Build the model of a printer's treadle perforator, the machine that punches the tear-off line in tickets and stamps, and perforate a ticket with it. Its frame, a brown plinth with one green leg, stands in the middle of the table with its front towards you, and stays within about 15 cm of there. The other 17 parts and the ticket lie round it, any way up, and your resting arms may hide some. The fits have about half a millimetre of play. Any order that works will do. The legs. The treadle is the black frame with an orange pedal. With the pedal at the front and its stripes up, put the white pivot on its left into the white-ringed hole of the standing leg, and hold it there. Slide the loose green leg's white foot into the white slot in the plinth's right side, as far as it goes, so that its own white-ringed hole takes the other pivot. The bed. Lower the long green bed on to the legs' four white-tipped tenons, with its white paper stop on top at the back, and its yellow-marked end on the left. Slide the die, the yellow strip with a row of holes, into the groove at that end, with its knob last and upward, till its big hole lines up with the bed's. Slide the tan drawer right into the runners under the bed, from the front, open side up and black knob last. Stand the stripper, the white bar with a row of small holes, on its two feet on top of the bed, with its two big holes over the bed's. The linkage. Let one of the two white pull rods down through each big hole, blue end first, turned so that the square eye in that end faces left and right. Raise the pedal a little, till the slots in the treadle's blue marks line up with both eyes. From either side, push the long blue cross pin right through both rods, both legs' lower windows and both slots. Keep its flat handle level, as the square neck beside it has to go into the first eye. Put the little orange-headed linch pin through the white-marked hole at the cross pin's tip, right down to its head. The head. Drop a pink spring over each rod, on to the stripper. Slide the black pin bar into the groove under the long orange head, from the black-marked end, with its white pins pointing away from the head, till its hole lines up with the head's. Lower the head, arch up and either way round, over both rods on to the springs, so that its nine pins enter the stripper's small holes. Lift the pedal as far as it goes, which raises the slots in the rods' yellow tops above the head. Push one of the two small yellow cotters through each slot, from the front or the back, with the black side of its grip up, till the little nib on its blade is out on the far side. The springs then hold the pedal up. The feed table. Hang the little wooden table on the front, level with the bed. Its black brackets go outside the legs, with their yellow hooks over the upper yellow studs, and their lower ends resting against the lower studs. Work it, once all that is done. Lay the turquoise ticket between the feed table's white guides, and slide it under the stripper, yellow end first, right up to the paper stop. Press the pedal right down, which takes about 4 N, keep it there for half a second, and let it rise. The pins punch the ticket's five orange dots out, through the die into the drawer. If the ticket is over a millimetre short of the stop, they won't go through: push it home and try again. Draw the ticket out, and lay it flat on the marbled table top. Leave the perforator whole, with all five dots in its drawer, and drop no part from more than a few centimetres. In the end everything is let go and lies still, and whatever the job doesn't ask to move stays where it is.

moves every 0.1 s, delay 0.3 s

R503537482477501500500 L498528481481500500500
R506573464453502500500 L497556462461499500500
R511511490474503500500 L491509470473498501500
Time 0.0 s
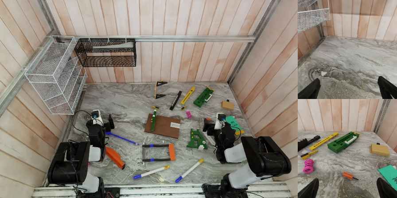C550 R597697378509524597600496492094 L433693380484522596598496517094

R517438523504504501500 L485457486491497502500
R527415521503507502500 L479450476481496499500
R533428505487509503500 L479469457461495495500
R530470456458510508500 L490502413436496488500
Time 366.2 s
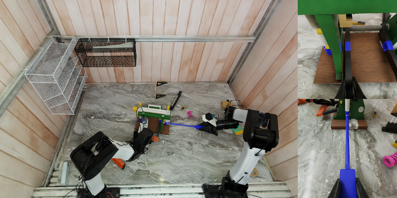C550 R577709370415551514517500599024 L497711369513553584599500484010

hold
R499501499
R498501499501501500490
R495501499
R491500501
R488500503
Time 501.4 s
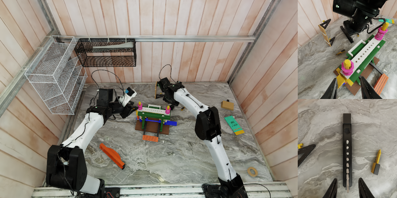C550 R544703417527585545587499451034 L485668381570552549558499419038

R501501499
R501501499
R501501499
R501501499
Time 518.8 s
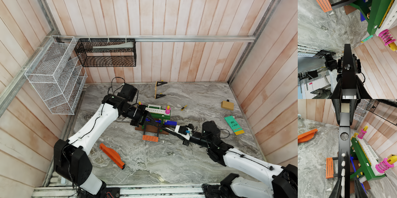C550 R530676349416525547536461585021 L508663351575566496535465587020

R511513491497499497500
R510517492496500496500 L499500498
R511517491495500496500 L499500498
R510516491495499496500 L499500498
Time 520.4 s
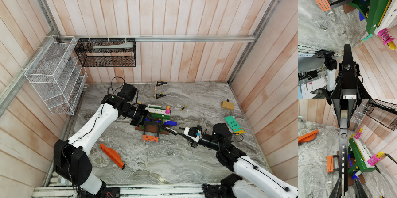C550 R538672345416524548537460584021 L508663351576565497535464587020

hold
hold
hold
hold
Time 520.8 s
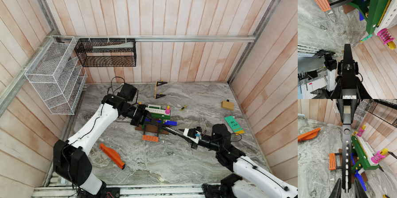C550 R538674344416526547536461585021 L508663351576565497535464586020

hold
R503512492486501497500
R507526483471502493500
R508520478461505494500 L498502503503501501490
R508506476457507498500 L497504505506502503490
R510499471450512499500 L490504505519507510490
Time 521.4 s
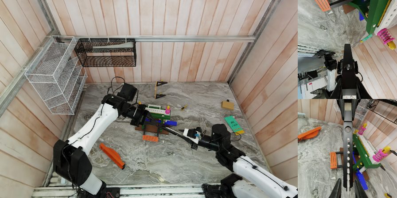C550 R538677343416530546535465587021 L508663351576565497535464586020

R512494467445516500500 L483505504531511518490
R511477468447520501507 L481497495538516522490
R510464470450523502507 L482491486540520523490
R510458476453527500506 L481491482538521524490
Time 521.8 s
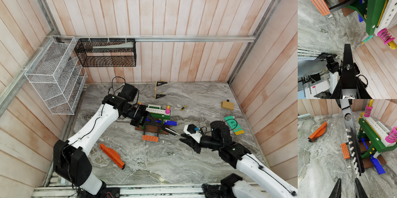C550 R541677338420548537542499591021 L507664352572569500540458581020

R512458482455530499500 L478495483537521526490
R512463489457534497505 L476498487536521528490
R513468495459537496500 L476499491537520528490
R509468505463541497505 L476497496537520529490
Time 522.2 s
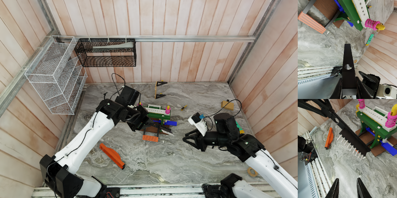C550 R542662332424558530557537573029 L505657346562577518562439549020

R506466514468543499500 L477496500538520530490
R499465523473546502505 L479493505538519530490
R494465531477548505500 L480492508539518531490
R484475531477545505505 L484488513540517531490
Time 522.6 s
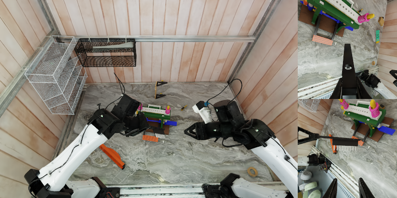C550 R542648333434569529575557534035 L500653340550579534582444510020

R477483530477542505500 L488483518542516530490
R468495526480534504506 L493476523544514529490
R463502523484528503500 L497472525545512528490
R466508520492519501505 L503466526546509527490
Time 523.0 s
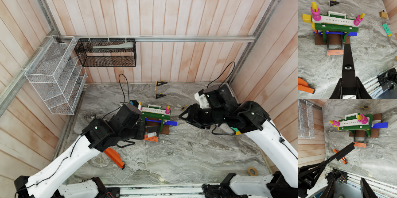C550 R535637343444574537576563489041 L496651337540576551592470473020

R470509519498513499500 L506461527547507526490
R477506517501510500500 L509463523545504525490
R478501516503510502500 L510465518543501524490
R486495512504508503500 L514483508533502523490
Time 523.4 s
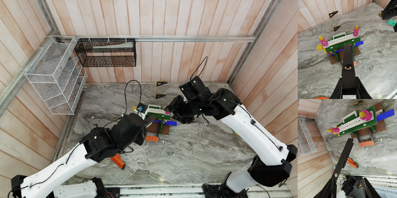C550 R522641350451580535570560461048 L496645339535561571587508451020

R492491508505506503500 L518499500524504521490
R497489507505504503500 L515506498518501516490
R499489505505503502500 L514508499514499512490
R499490504504502501500 L508502504511496507490
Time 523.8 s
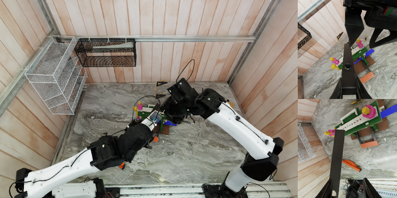C550 R516645353454581536568558455048 L502641340533541585573545449020

R500491503504502500500 L503497508508495503490
R500492502504501501500 L499494509506494500490
R500494501 L499496508505494500490
R501497501 L499497508504495500490
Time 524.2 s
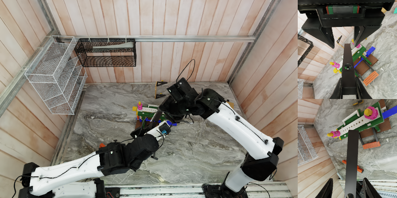C550 R516644354454580538566560455048 L507645337534537587563559450020

R501498500 L499498507504495500490
R501498499 L499499506503496500490
R501498499 L500500504502497500490
R501498499 L499500503
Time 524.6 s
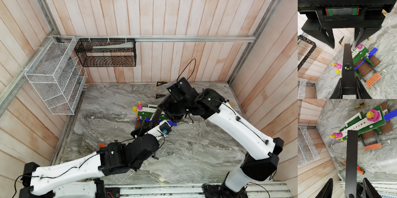C550 R515643354454579541566561456048 L507644338532534588564561453020

R501499499
R501499499
hold
hold
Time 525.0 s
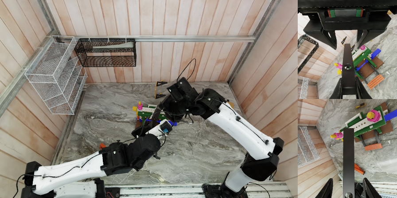C550 R515643355454579541566561456048 L507643339530532590565562456020

hold
R500503499
R500502499
hold
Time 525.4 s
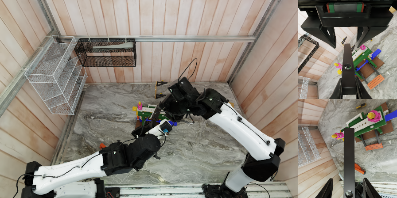C550 R516642354454578542565562456048 L507643339529532590566562457020

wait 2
R494505504501501501500
R490509507502501502500
R488511509502501502500
R489509509502501502500
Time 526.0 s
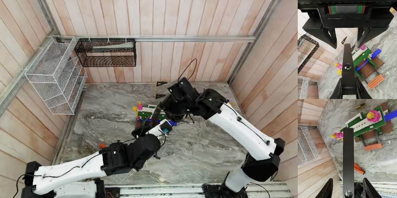C550 R516642354454578541565562456048 L507643339529532590566562457020

R490505509503502502500
R492507508
R494509507
R496510506500502500500
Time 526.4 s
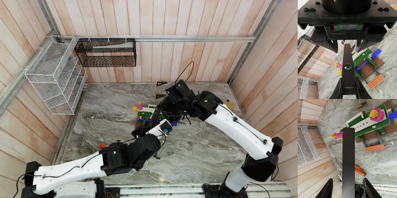C550 R513645356453578542565563457048 L507643339529532590566562457020

R497510506499502499500
R498510506
R498508505
R498509505
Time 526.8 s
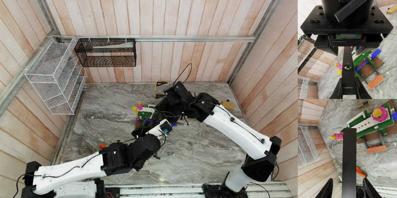C550 R512648357453577543565563458048 L507643339530532590565562456020

R498507505
R499506505
R499506505
R499506504
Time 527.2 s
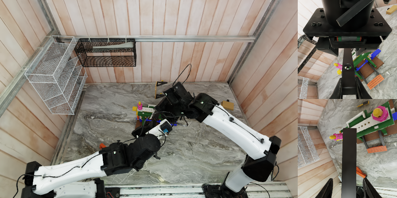C550 R512648357453577543565563458048 L507643339530532590565562456020

R499506504
R499506504
R499506503
R500503502
R500501501
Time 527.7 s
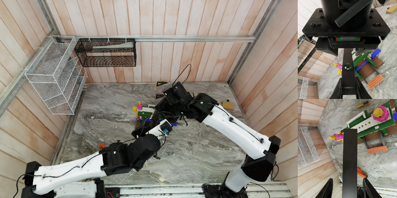C550 R511649357453577543564563457048 L507644339530532590565562456020

hold
hold
R500499500500500499476
R500500500500500499476
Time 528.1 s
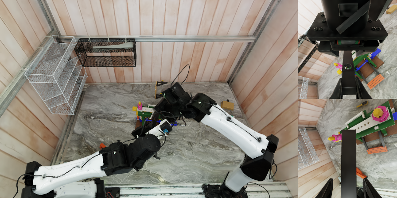C550 R511650358454578543564563456048 L507644339530532590565562456020

R500499500499500500487
R501497499
R501496499
R500496498
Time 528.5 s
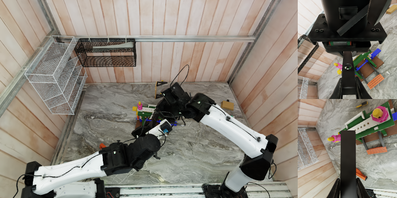C550 R511651358454578543565562456025 L507644339530532590565562456020

R500497498
R500499498
R500499498500499500475
R500500499500499500475
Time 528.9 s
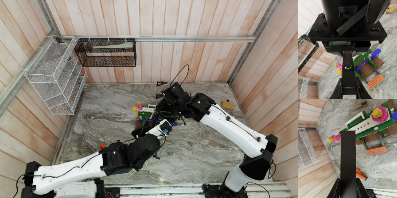C550 R511650358454578543565562456025 L507643339530532590565562456020

R499499499500499500478
R499499499500499500478
R499499499500499500478
hold
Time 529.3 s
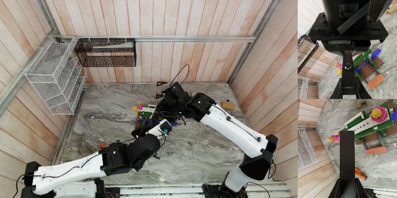C550 R511650358455578543565562456023 L506643339530532590565562456020

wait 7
L501500500500500500515
L501500500500500500515
L501500500500500500513
hold
hold
hold
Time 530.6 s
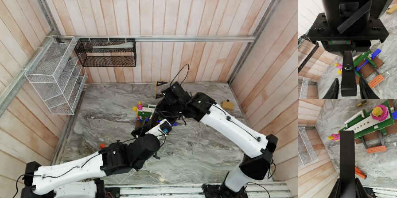C550 R511650357454578542565562456023 L506643339530532590566562456034

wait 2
L498498492
L496496487
L493494484
L491493488
L490490490
L491490491
L491489491
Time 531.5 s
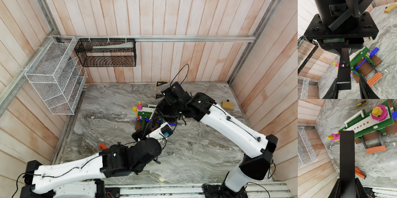C550 R511650357454579541566561456023 L507644336530533590563563456034

L491490490500498498500
L490490490
L489489491500498498500
L489490495500497497500
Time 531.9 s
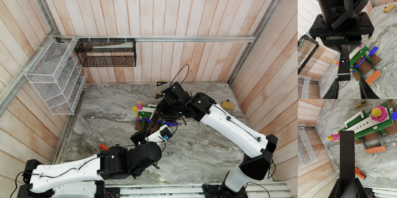C550 R511650358455579542566561456023 L506643333530533589563563455034

L490491498500497497500
L492492500501497497500
L493492500501497498500
L493491500501497497500
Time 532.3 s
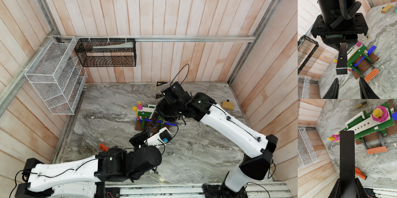C550 R511650358454578542565562456023 L505642331531534589563563454034

L494492499501498497500
L495493500
L496495500
L498497500
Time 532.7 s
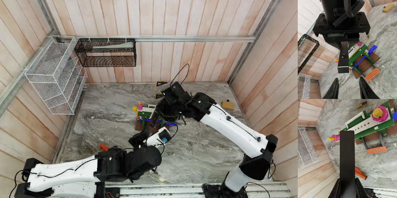C550 R511650358454578542565562456023 L504642331530533589564563455034

hold
hold
hold
hold
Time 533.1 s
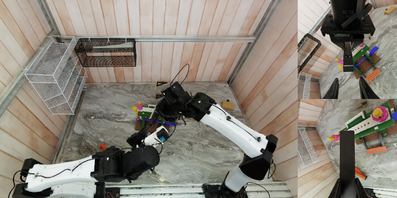C550 R511650358454578542565562456023 L503640331529532590566562457034

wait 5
L495505499495499499500
L488509498491499498500
L483514497486498495500
L480519495482497493500
L473526493476493491500
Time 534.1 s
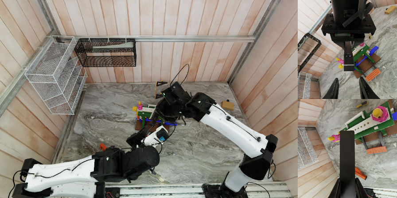C550 R511650358454578542565562456023 L502640330529533590566561456034

L470533489471491491500
L466537490467485490500
L464537491465480490500
L466532498468474487500
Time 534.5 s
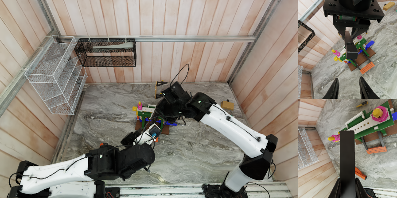C550 R511650358454578542565562456023 L496644329527545585572549451034

L470528502470470486500
L473529505472466488500
L476529505473465489500
L477533504474465491500
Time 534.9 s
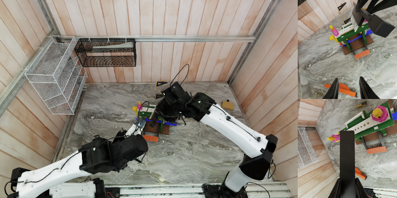C550 R511650358454578542565562456023 L485651330516565574588525459034

L476535502474465493500
L474536499474465494500
L474534497474464495500
L474538495474464496505
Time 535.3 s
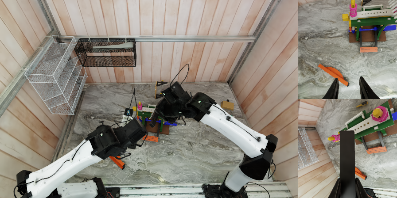C550 R511650358454578542565562456023 L478659335498580560599509491034

L475540494473463497505
L475543492473464498500
L475545490473464499500
L477549487472466500500
